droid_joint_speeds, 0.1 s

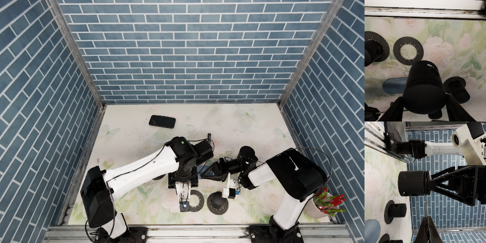R joints 27 103 26 77 -80 -90, 191 -26 158, -28 96 0, 0 0 100, 2. L joints -59 94 86 -83 0 118, 148 59 176, 0 1 -100, -4 100 1, 56. Camera -130 62 889, 64 0 -77, -1 -100 0

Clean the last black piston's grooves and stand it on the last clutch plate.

[0.01, 0.00, 0.00, 0.00, 0.00, 0.00, 1.00, 0.00, 0.01, 0.00, -0.01, 0.00, 0.00, 0.84]
